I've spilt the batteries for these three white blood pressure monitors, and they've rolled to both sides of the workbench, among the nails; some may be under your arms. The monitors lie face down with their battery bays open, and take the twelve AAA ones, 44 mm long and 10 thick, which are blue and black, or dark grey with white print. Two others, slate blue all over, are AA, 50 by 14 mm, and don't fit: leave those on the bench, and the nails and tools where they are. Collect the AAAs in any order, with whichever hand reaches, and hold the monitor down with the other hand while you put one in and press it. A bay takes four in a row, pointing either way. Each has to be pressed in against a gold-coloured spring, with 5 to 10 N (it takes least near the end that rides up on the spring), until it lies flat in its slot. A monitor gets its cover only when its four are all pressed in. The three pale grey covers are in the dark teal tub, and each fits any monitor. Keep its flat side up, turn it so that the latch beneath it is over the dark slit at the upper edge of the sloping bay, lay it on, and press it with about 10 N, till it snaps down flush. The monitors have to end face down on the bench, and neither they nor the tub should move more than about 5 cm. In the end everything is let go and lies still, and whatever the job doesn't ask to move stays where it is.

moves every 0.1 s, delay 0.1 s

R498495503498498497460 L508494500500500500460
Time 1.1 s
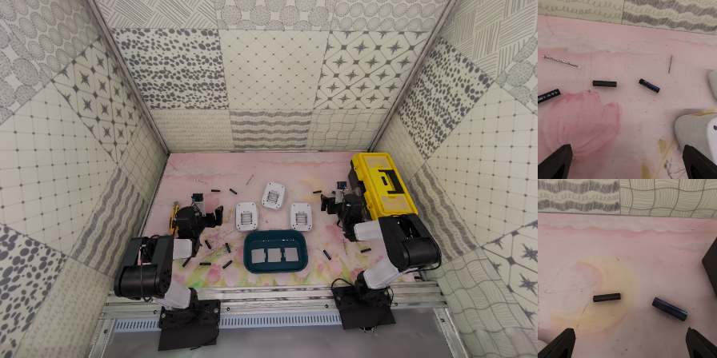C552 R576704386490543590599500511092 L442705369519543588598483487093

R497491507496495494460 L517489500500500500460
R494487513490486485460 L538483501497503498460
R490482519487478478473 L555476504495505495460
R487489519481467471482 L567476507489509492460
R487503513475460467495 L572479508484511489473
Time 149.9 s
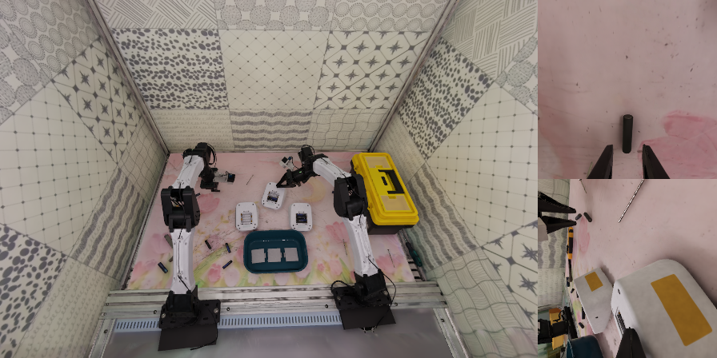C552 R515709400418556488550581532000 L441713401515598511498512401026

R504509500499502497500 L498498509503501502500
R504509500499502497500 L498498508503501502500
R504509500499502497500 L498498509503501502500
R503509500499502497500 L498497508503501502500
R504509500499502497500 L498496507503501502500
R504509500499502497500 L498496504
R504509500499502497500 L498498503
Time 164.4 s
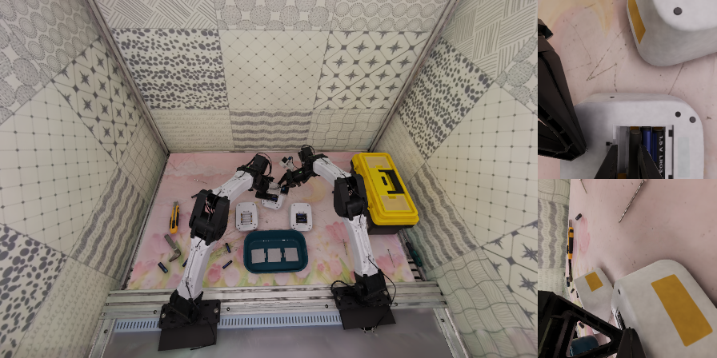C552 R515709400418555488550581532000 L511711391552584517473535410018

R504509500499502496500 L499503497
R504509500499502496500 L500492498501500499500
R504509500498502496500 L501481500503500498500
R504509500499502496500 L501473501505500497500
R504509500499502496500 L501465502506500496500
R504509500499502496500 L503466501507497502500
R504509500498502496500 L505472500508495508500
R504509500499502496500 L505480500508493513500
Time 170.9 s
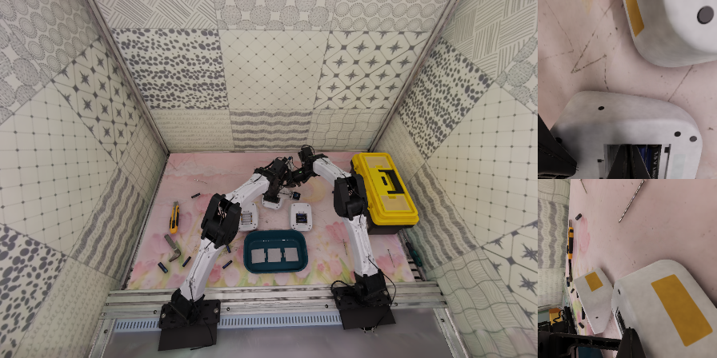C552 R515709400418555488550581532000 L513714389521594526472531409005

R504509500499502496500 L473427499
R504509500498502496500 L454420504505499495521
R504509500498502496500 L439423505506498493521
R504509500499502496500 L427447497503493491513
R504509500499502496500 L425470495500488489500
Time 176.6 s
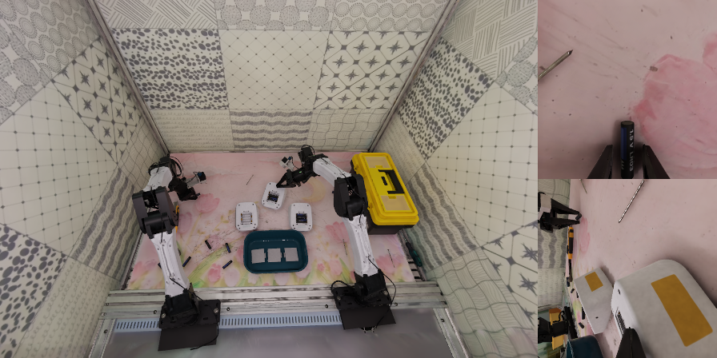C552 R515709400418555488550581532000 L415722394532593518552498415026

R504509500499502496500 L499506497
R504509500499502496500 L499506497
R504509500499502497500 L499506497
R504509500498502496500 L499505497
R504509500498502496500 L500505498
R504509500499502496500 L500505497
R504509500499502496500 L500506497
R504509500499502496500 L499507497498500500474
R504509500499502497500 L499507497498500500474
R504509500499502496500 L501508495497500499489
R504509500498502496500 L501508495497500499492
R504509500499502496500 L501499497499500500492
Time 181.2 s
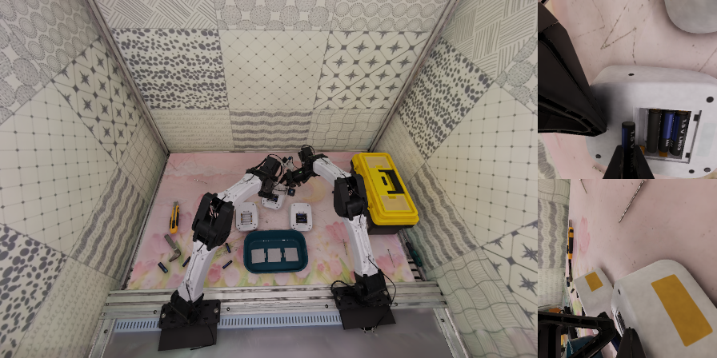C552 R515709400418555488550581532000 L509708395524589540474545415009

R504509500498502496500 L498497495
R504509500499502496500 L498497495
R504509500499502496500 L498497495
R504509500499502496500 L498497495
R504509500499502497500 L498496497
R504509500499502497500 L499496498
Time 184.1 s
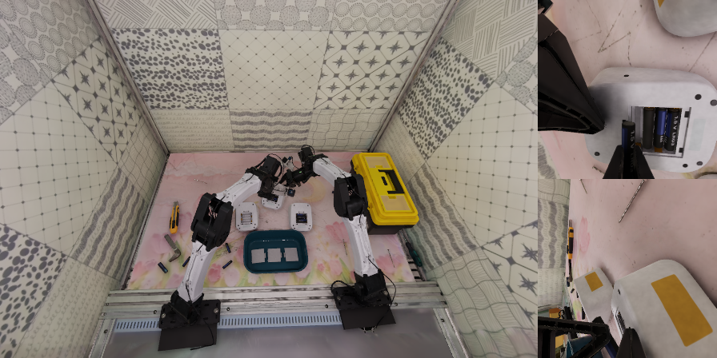C552 R515709400418555488550581532000 L509707394525589538472544415009

R504509500499502496500 L501519499497500501492
R504509500498502496500 L503519499496501500492
R504509500499502496500 L505519498496502499492
R504509500499502496500 L505519499496501499492
R504509500499502496500 L503518499497501500492
R504509500499502496500 L502517500
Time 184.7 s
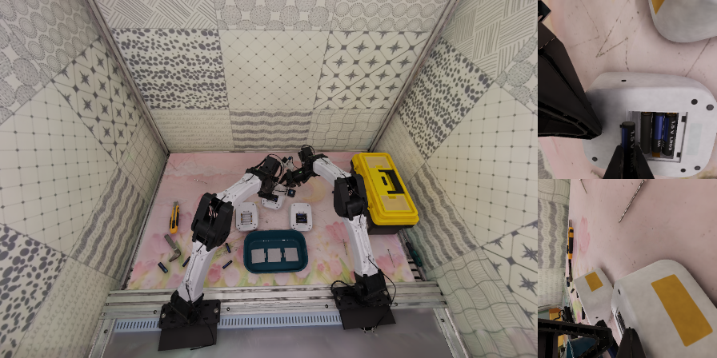C552 R515709400418555488550581532000 L510708393527589536472543414009

R504509500498502496500 L502517501
R504509500498502496500 L501517501
R504509500499502496500 L501517501
R504509500499502496500 L501514501
R504509500499502496500 L501507501
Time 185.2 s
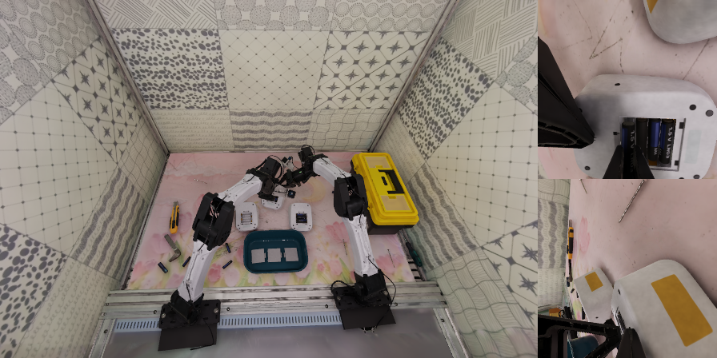C552 R515709400418555488550581532000 L510711393527590534471541414009

R504509500499502496500 L502500502
R504509500498502496500
R504509500499502496500
R504509500499502496500 L501499502
R504509500499502496500
R504509500498502496500
R504509500498502496500
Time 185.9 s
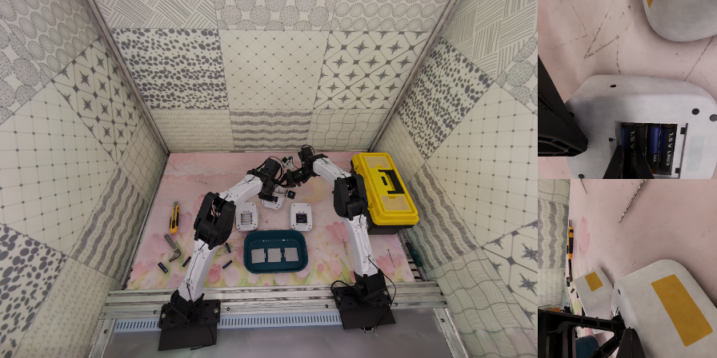C552 R515709400418555488550581532000 L510712393526590534471541414009

R504509500499502497500
R504509500499502496500 L500499500500500499514
R504509500499502496500 L500498500500500499509
R504509500499502496500 L501499499500500499507
R504509500499502496500
R504509500498502497500
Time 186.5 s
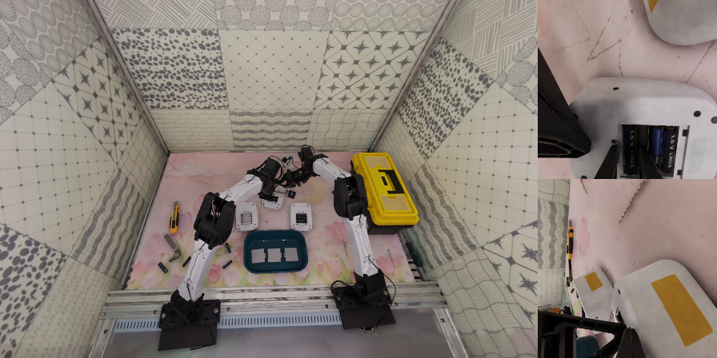C552 R515709400418555488550581532000 L511712393528590534471542414018

R504509500498502496500 L498500499
R504509500499502496500 L498500499
R504509500499502496500 L499489500502499500500
R504509500498502497500 L499478501504499498500
R504509500498502496500 L499470502505499498500
R504509500499502496500 L499463503506499497500
R504509500499502496500 L496466503506499499500
R504509500498502497500 L493472502505498501500
R504509500498502497500 L493483501503498502500
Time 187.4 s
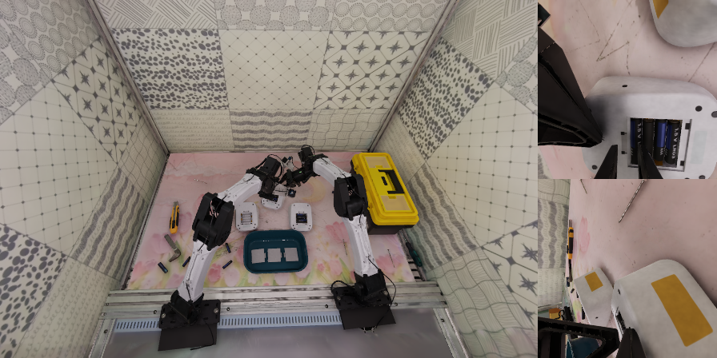C552 R515709400418555488550581532000 L511708394529589536472544415018

R504509500499502496500 L493492500502498503500
R504509500499502496500 L494493500501498502500
R504509500499502496500 L494495499
R504509500499502497500 L495498499500499502500
R504509500498502496500 L495501498500499503500
R504509500499502496500 L495503498499499503500
R504509500499502496500 L495506498499499503500
R504509500498502496500 L494506498499499503500
R504509500498502496500 L495506498499499503500
R504509500499502497500 L495506498499499503500
R504509500499502496500 L495506498499499503500
R504509500498502496500 L495506498499499503500
R504509500498502496500 L495506498499499503500
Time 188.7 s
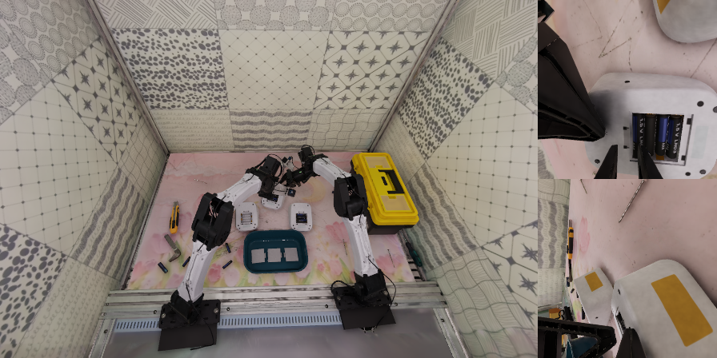C552 R515709400418555488550581532000 L510708394527589537472544415018

R504509500499502497500 L495505498499499503500
R504509500499502497500 L496505498
R504509500498502496500 L497504498
R504509500498502496500 L498503498
R504509500499502496500 L499503499
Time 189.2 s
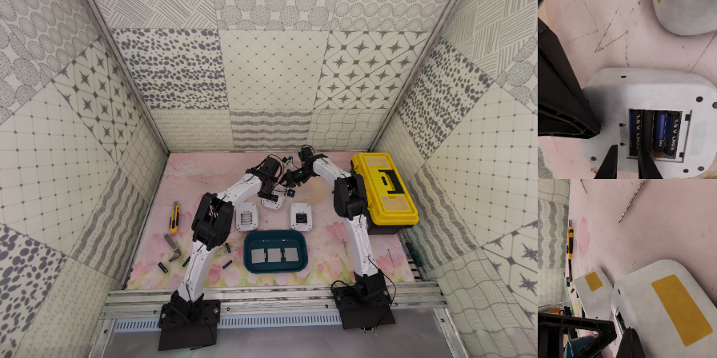C552 R515709400418555488550581532000 L509709394525589537472544415018

R504509500499502497500
R504509500499502497500
R504509500498502496500
R504509500498502496500
R504509500498502497500
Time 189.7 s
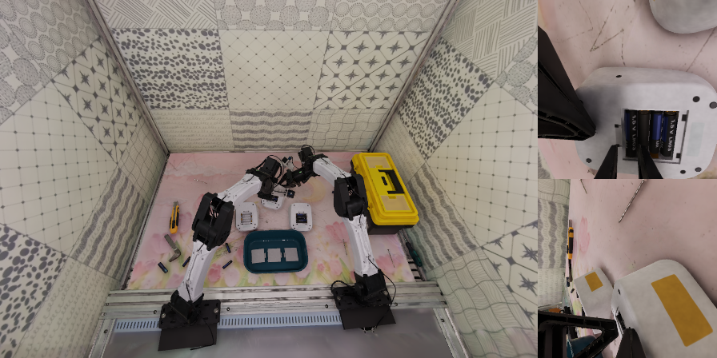C552 R515709400418555488550581532000 L509710393524590537471543414018

R504509500499502496500
R504509500498502496500
R504509500498502496500
R504509500499502497500
R504509500499502497500
R504509500498502496500 L501500501500500499489
R504509500498502496500 L501502501500500500489
R504509500498502496500 L501505500499500500495
R504509500499502496500 L501507500
R504509500499502496500 L500518499497500502500
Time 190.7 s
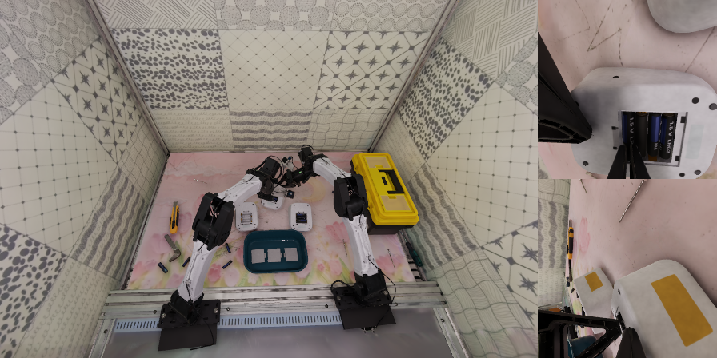C552 R515709400418555488550581532000 L509711393524590536471542414005

R504509500499502497500 L499529497495500503500
R504509500499502497500 L499536496494500503500
R504509500498502496500 L497541493492500504500
R504509500498502496500 L496542491492500504500
R504509500498502497500 L496547490491500505500
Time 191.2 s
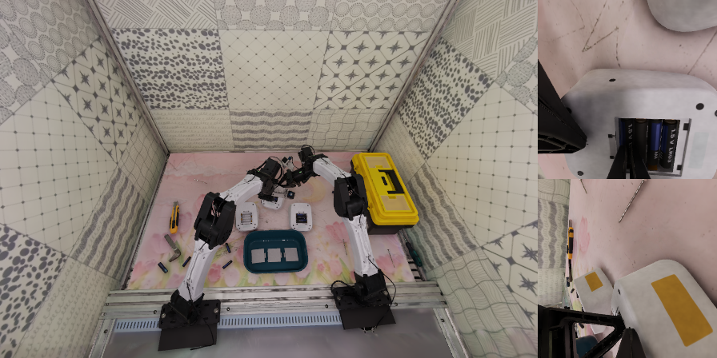C552 R515709400418555488550581532000 L509713394523591535471541414005

R504509500499502497500 L495549490491500505500
R504509500499502496500 L495551489490500505500
R504509500499502496500 L497525494495500502500
R504509500498502496500 L500500498500500499500
R504509500498502496500 L500501498
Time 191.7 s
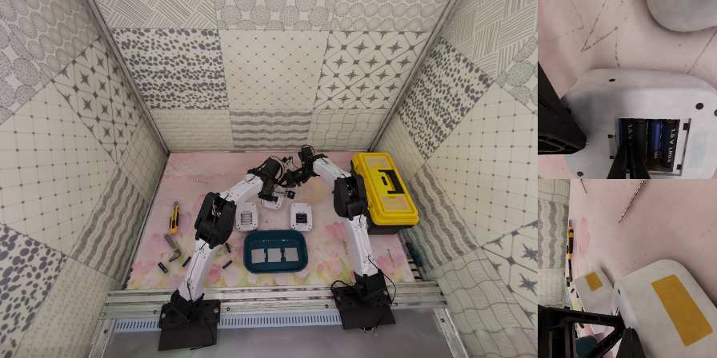C552 R515709400418555488550581532000 L509713394523591535471540413005

R504509500499502497500 L500502497
R504509500498502497500 L500502497
R504509500498502496500 L500502498
R504509500499502496500 L500503498
R504509500499502496500 L500503498
R504509500498502496500 L500502498
R504509500498502496500 L500502498
R504509500499502496500 L500502498
R504509500498502496500 L500502498
R504509500498502496500 L500502498
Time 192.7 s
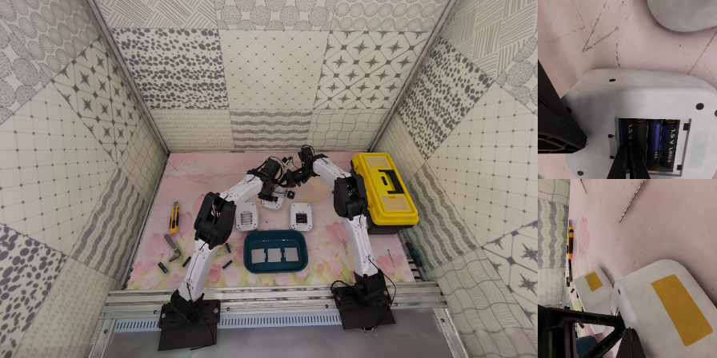C552 R515709400418555488550581532000 L509713394523591535471541414005

R504509500499502497500 L500502498
R504509500499502497500 L500502498
R504509500498502496500 L499495496
R504509500498502496500 L499487493
R503494502502502497500 L497478489
R503478504505502498500 L494468485
R503468505507502499500 L485451477498496499500
R503458505510502500500 L479433474499491497500
R496452502510501502500 L467430470499478493521
R489446499509499504500 L457436466497466489521
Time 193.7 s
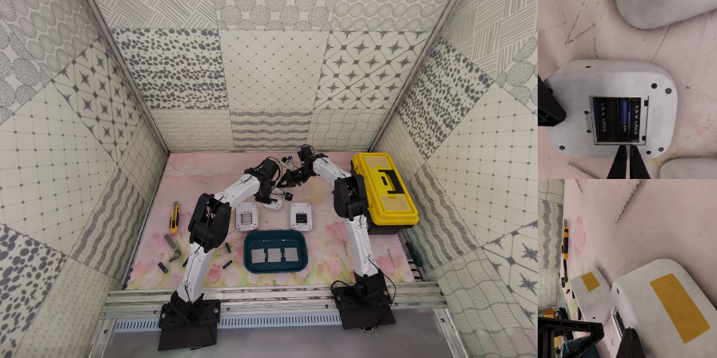C552 R515709400420559490553578534000 L504707385521593530475535410009

R474443491508496507500 L446458462493453487513
R462440484506493509500 L440474465491444486500
R446436471505490511500 L439484466491436485500
R435431463504487513500 L440486468492431485500
R433430457502486514500 L441484470494426484500
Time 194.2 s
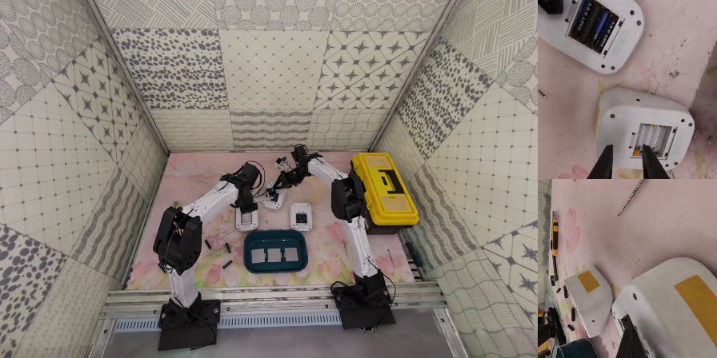C552 R508709396425565487557573538000 L483699366516595526534520408026

R434427456501487515500 L441482472496423484500
R443433458500489514500 L440485472498422485500
R450441459498490513500 L440489470499422486500
R462451467496492512500 L441498470500425487500
R470458476496494512500 L442505472501427489500
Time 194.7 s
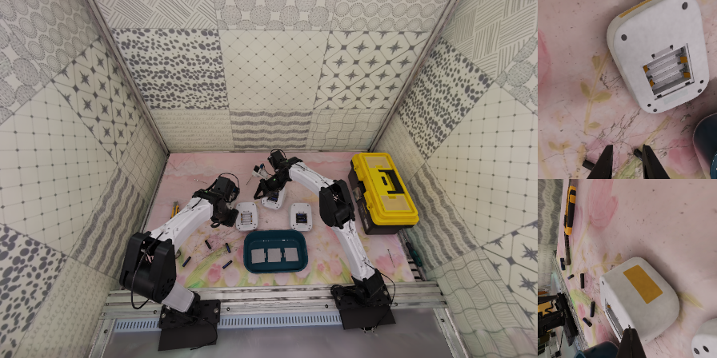C552 R488704380428565475551574544000 L461700350508597525596500471026

R480471485494496511500 L448511478503433491500
R486483489493497509500 L454514485505438492500
R488486492493498509500 L464512495507450495500
R488484492493498509500 L470509501508460497500
R487473493495498511500 L481503508507474500500
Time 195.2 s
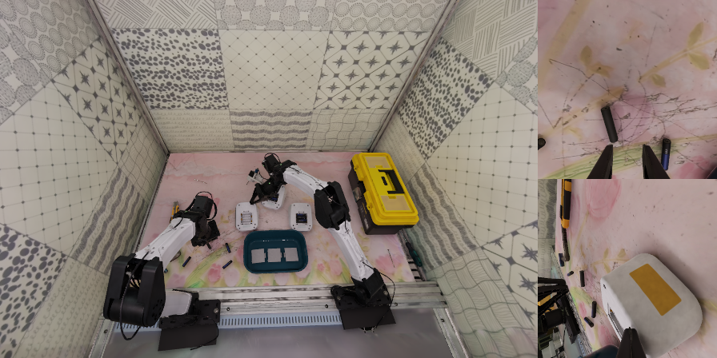C552 R485708376430565470552575542000 L444711335500598519588491546026

R488472494496498511500 L487500511506485502500
R488472494497498511500 L491496512505492504500
R488472494497498511500 L491498510503496505500
R488472494497498511500 L491497508502497505500
R488472494497498511500 L491495508502498505500
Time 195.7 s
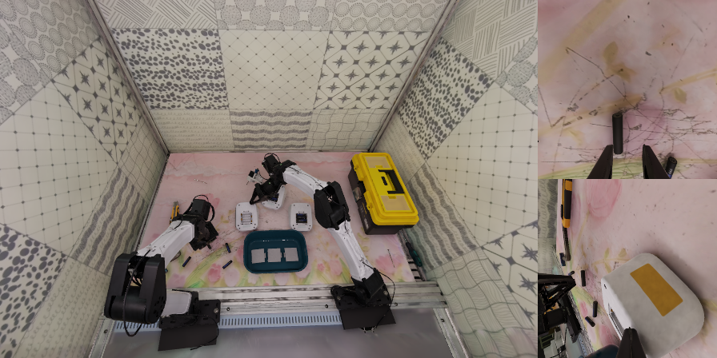C552 R485708376430565470552575542000 L442715335498598519579490560026

R488473494497498511500 L492493508503499505500
R489473494497498510500 L492492509504499505500
R490475494498498510500 L492491509504499505500
R492477495499498508500 L492491509504499505500
R495480497499498506500 L493491509504499504500
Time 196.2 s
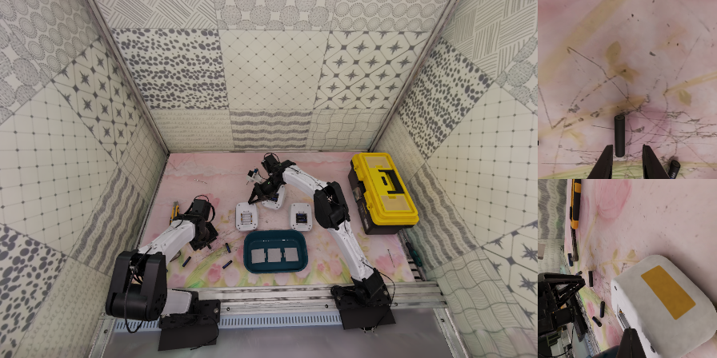C552 R483706375427561468548578540000 L442715335497598518579491560026

R498484498500499504500 L495491508504499503500
R499486499501499503500 L497492507503500501500
R501493499 L499494506
R502495499 L500495503
R502497500 L500497501
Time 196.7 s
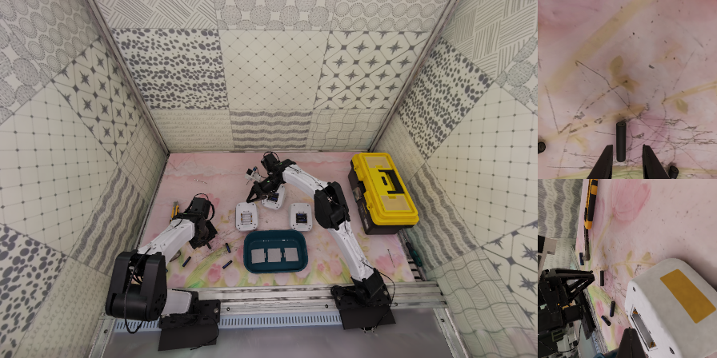C552 R481702375425557467544581539000 L440714337494598521579492561026

R502499500
R502502499
R502504499
R502504500
R501502500
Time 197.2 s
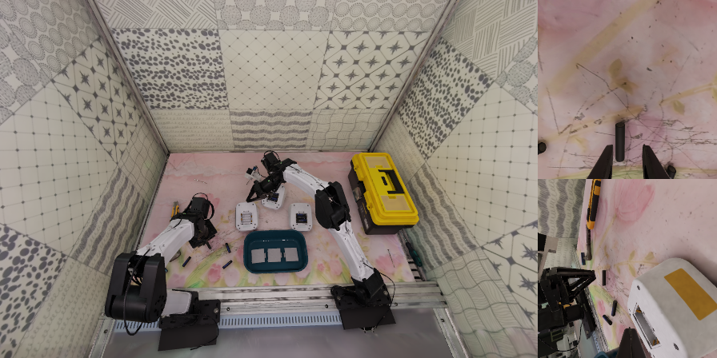C552 R481701375425557467543581540000 L440713337494597522579491561026

R501502501
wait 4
R500508501 L501509501498500500500
R500515502 L502517501495501500500
R500520502 L502523498493501500500
R499523503 L501525496491501501500
